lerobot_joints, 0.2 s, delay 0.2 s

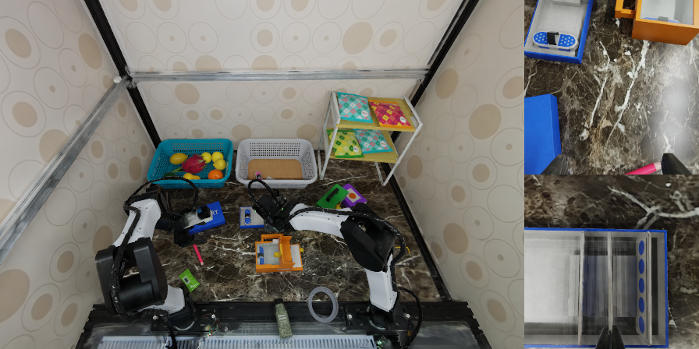R joints 52 117 78 -30 23 42, 330 5 38, 50 1 -87, 9 -100 4, 1. L joints 18 83 57 -70 40 100, 238 266 130, 11 -63 -77, -98 -18 1, 65. Camera -122 65 875, 64 0 -77, 0 -100 0
{"right_j1.pos": 52.4, "right_j2.pos": 116.8, "right_j3.pos": 78.2, "right_j4.pos": -30.3, "right_j5.pos": 23.3, "right_j6.pos": 41.8, "right_grip.pos": 1, "left_j1.pos": 17.6, "left_j2.pos": 82.6, "left_j3.pos": 56.9, "left_j4.pos": -70.3, "left_j5.pos": 39.6, "left_j6.pos": 99.8, "left_grip.pos": 69}

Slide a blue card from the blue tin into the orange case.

{"right_j1.pos": 51.5, "right_j2.pos": 106.1, "right_j3.pos": 77.3, "right_j4.pos": -36.9, "right_j5.pos": 19.9, "right_j6.pos": 29.9, "right_grip.pos": 0, "left_j1.pos": 9.3, "left_j2.pos": 78.0, "left_j3.pos": 51.1, "left_j4.pos": -64.1, "left_j5.pos": 42.0, "left_j6.pos": 91.6, "left_grip.pos": 71}
